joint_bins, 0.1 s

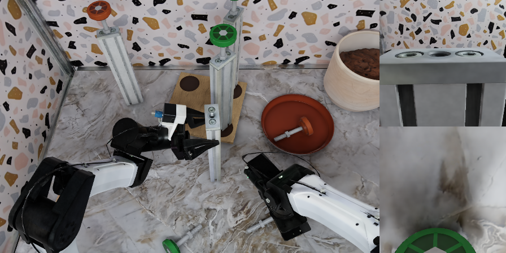R joints 37 95 54 -52 10 102, 225 -176 39, 8 -18 -98, -90 -43 1, 84. L joints -22 111 53 78 63 -17, 352 7 249, 8 -98 16, -100 -8 -1, 61. Camera 0 -10 853, 51 10 -85, 6 -100 -8

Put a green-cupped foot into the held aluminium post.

128 128 128 128 128 128 232 128 128 128 128 128 128 55
